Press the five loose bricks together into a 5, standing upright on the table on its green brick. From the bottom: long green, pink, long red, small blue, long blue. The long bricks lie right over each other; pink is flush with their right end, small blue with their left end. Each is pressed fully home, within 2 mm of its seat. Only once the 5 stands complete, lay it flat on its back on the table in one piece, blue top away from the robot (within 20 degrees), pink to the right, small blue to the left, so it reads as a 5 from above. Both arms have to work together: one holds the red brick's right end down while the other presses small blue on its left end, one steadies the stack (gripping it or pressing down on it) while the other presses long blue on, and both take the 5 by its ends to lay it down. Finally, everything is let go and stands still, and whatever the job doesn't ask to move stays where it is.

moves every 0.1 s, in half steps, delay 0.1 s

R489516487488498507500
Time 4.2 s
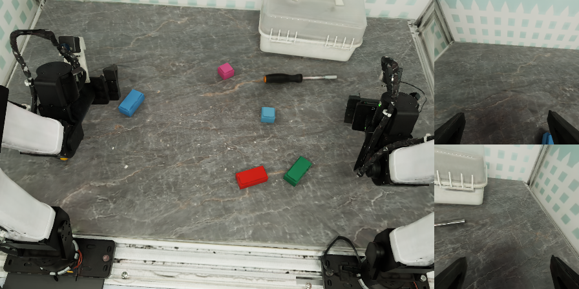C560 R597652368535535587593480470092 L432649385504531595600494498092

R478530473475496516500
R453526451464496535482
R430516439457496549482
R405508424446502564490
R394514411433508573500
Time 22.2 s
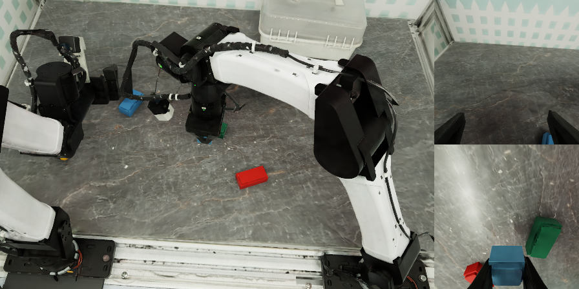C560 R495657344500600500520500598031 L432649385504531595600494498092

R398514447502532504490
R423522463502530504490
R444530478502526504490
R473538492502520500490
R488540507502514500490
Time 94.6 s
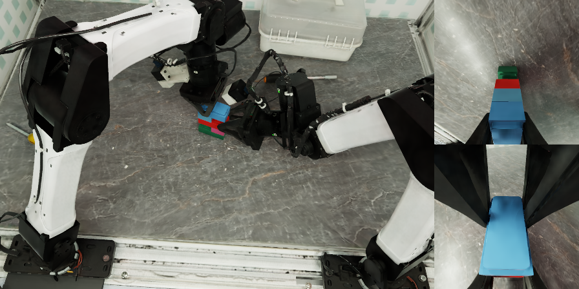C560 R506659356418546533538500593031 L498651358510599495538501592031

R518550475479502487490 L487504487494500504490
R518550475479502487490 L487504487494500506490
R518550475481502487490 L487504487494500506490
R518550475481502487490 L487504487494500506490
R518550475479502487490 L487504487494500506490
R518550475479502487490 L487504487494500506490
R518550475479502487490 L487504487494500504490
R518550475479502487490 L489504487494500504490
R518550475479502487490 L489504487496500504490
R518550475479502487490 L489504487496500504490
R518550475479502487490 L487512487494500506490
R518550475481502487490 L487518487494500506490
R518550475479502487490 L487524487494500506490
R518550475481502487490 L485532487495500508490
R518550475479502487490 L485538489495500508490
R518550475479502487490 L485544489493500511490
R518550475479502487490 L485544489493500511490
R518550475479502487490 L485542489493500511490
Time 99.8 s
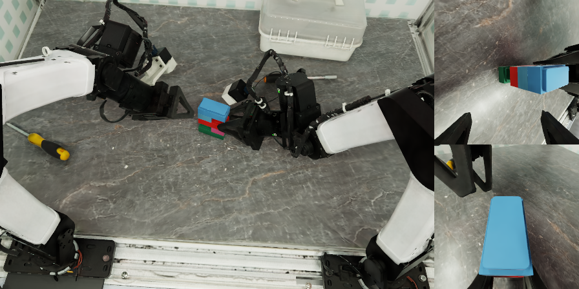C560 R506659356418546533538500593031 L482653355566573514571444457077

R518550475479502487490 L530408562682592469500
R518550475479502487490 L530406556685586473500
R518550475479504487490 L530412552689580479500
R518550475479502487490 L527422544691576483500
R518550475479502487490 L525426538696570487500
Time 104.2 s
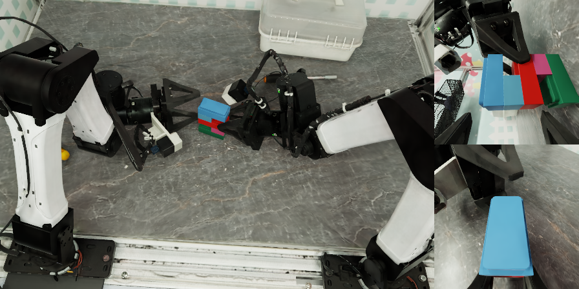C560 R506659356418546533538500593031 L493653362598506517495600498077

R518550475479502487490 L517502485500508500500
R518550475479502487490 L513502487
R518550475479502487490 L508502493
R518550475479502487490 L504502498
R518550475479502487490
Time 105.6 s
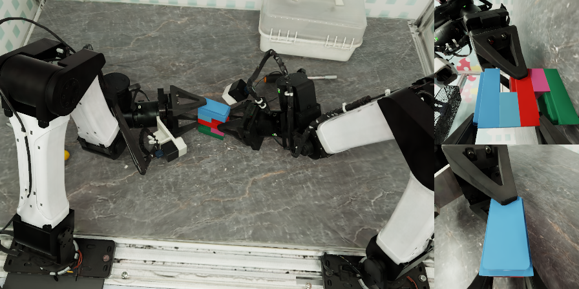C560 R506659355418546533538501593031 L496654360599507513494600496062

R518550475481504487490 L500494500504502498460
R516544477483502487490 L500494500
R517540479483502487490 L502496500
R513526483487502491490 L502496500
R509512487489502493490 L502496500
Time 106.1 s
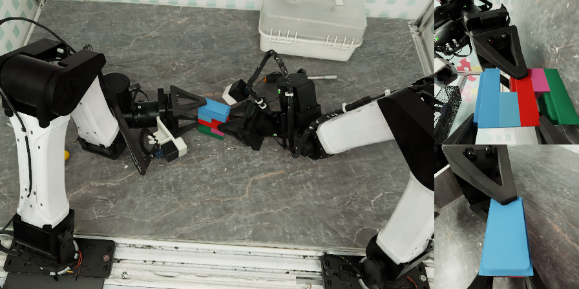C560 R506659355418546533538501593032 L496654359599506513494600497061

R507496491494502494490 L500494500
R504482496498500496490 L500494502
R502476498500500498525 L502496502
R500472502502500500525 L500496502
R502472502504500500522
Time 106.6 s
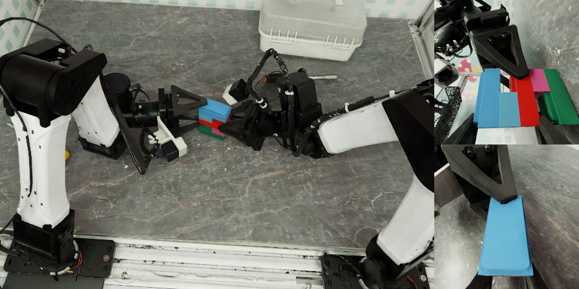C560 R507660354419550532539504592044 L497653359599505512495600498061

R499452512512498505500 L498508498
R505432514519498509500 L498514498492496505490
R513418511521498511500 L498514500492496505490
R523406508529498512500 L498512500492496505490
R526404506535494510500 L498510500492496503490
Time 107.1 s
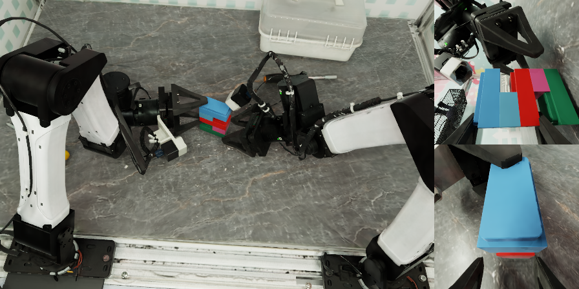C560 R511662351422555530540507591055 L497653359599504511495600501061

R519414509554488502485 L498506500494498502490
R509420513572484495485
R502426522601482483491
R498422536626482473500 L500496502
R495410548648482466500 L500496500
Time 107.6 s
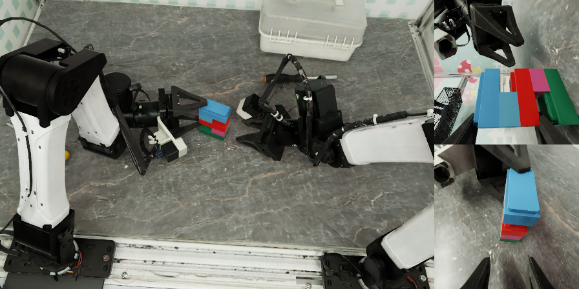C560 R517659349425555537533482593040 L497654359599506512494600497061

R494398557660484463500 L500496500
R494388563664490461500 L500496500
R494388565662496459500
R490392565644502464500
R488388565630506473500
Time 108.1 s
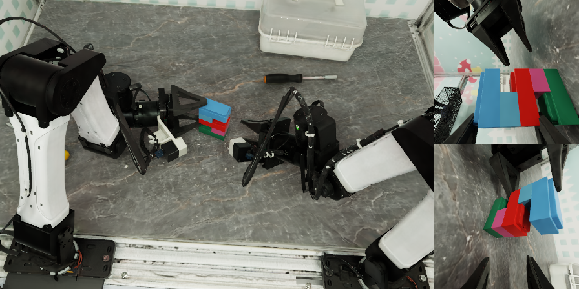C560 R518661351433541561502418558040 L497654359599506512494600497061

R482386563603506489500
R478392558580506500500
R477394552561504510500
R475398546549504517500
R480404533539502517500
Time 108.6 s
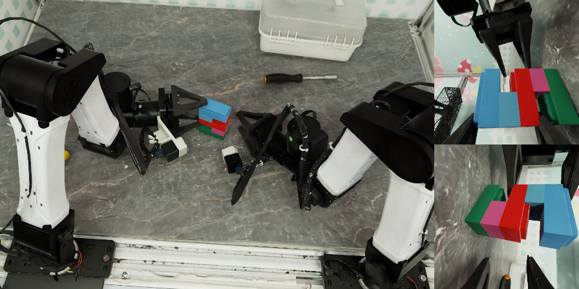C560 R517660358438527574486404523040 L497654359599506512494600498061

R484412525533502518500
R485416521529500518500
R485418521529500518500
R485418519527500518500
R485420519527500518500
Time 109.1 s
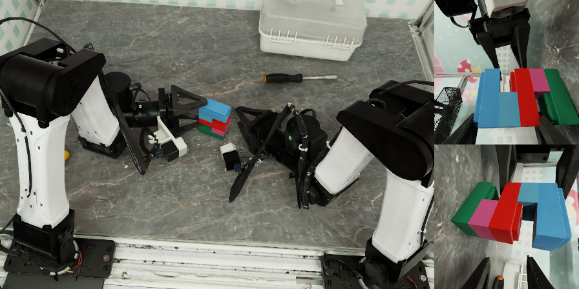C560 R516658359438523575486403519040 L497654359599506512494600498061

R487426517525500516500
R491438511521500513500
R494454506515500509500
R498466502511500507500
R500476502506500506500
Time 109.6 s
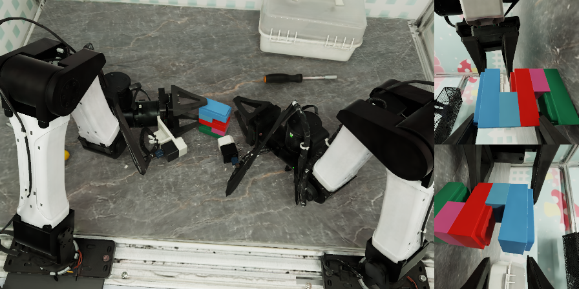C560 R514651361437513576492401510040 L497654359599506512494600498061

R500486502
hold
hold
hold
R500504500
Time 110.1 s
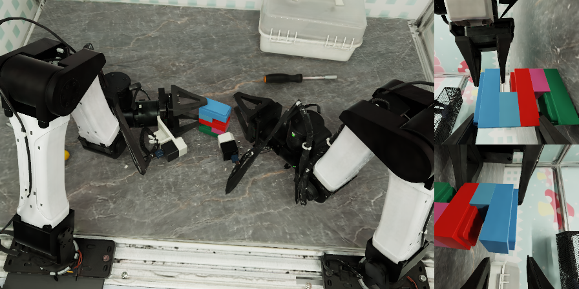C560 R514648361437510577494400507040 L497654359599506512494600498061

hold
hold
R500504500
R500504500
R500504500
R500504500
R500504500
R500504498
R500504500
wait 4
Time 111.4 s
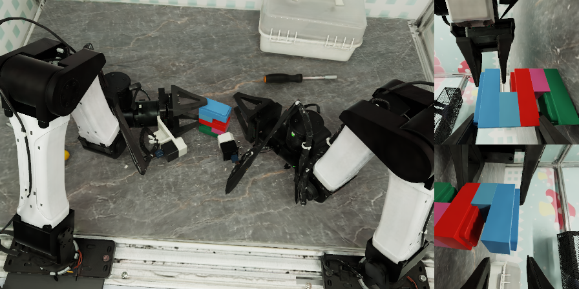C560 R514648361437510577494401508040 L497654359599506512494600498061

hold
R491500493500498500500
R481500485500494500500
R474500478500492500500
R470500476500490500500
R474500478500492500500
R477500480500492500500
R481500483500494500500
